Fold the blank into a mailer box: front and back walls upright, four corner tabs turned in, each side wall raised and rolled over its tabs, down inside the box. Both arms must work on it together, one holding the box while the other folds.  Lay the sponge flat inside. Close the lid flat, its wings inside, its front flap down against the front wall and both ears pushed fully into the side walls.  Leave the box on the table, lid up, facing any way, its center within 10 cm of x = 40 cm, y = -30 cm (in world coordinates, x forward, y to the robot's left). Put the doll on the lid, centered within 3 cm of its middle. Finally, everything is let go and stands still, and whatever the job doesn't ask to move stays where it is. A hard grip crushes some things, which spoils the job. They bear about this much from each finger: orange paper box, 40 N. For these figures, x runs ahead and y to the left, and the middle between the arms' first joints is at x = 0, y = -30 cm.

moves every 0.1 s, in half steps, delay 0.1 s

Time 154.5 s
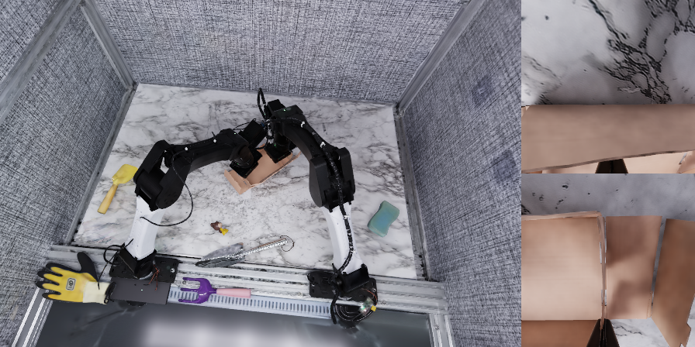C562 R513723384497600503580500560001 L489729377519596519564473571000

R507500494 L448594441469498529500
R504498495 L448594441469498529500
R504498495 L449594439469498529500
R504498495 L448594441469498529500
R504498495 L449594439469498529500
R504498495 L449594439469498529500
R504498495 L449594439469498529500
R503498497 L448594441469498529500
R502500494 L449594439469498529500
R501498496 L448594441469498529500
R501500496 L449594439469498529500
R501500496 L449594439469498529500
R501498496 L448594441469498529500
R501500496 L449594439469498529500
R501500496 L449594439469498529500
R501498496 L449594439469498529500
R501500496 L448594441469498529500
R501500496 L448594441469498529500
R501500496 L449594439469498529500
R501500496 L449594439469498529500
R501500496 L448594441469498529500
R501500496 L448594441469498529500
R501500496 L449594439469498529500
R501500498500500500514 L449594439469498529500
R500500500 L449594439469498529500
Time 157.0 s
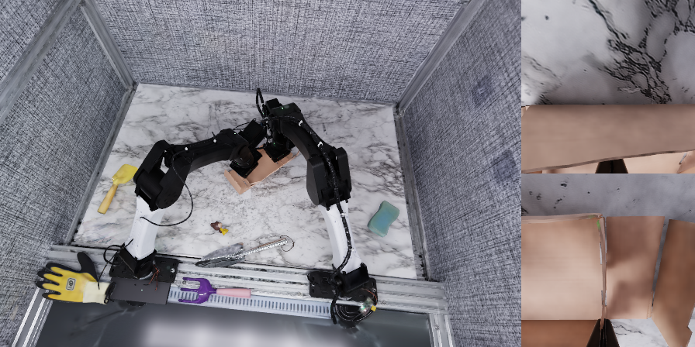C562 R513723384499600500580500561001 L489729377519596519564473571000

R496502505 L449594439469498529500
R491502518507500503495 L448594441469498529500
R487504527509500504495 L449594439469498529500
R486506531511500504495 L449594439469498529500
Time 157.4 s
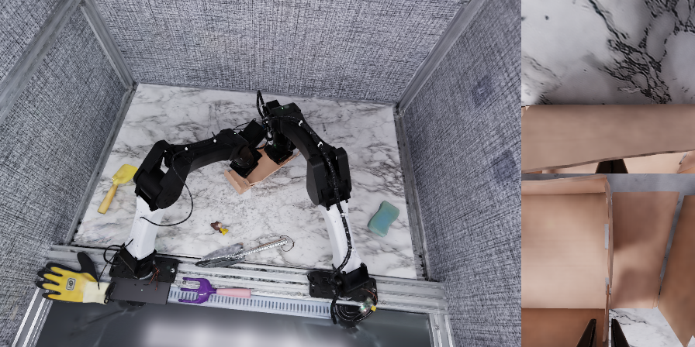C562 R514723381502600495580502561010 L489729377519596519564473571000

R485510533511500504500 L449594439469498529500
R486516529509500504500 L449594439469498529500
R486518529509500504500 L449594439469498529500
R486518529509502504500 L449594439469498529500
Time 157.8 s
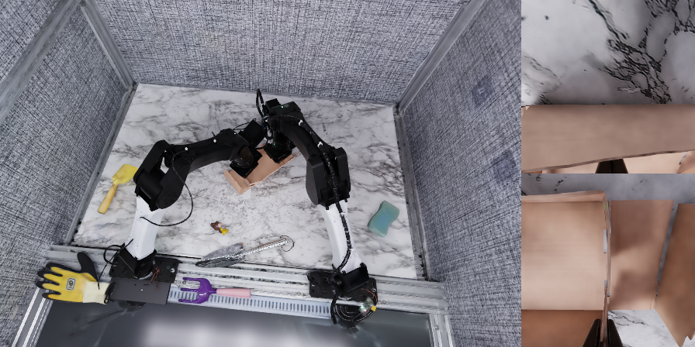C562 R514723382501600496579502561006 L489729377519596519564473571000

R486514529509502504500 L449594439469498529500
R485512528511500504500 L448594441469498529500
R485510526511500504500 L448594441469498529500
R486510525510502506500 L449594439469498529500
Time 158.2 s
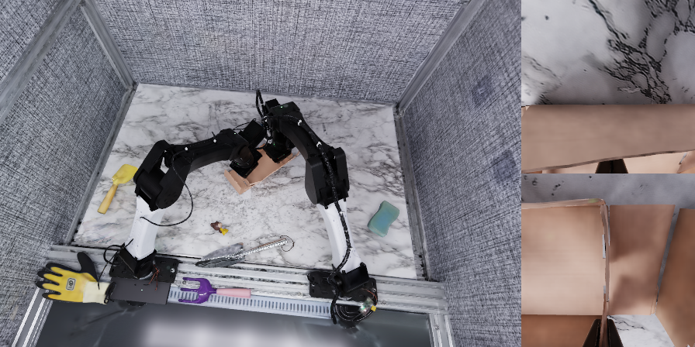C562 R514723382501600495579502561006 L489729377519596519564473571000

R486510525510502506500 L449594439469498529500
R488510525511500504500 L448594441469498529500
R489510522509502504500 L448594441469498529500
R491510518507502503500 L449594439469498529500
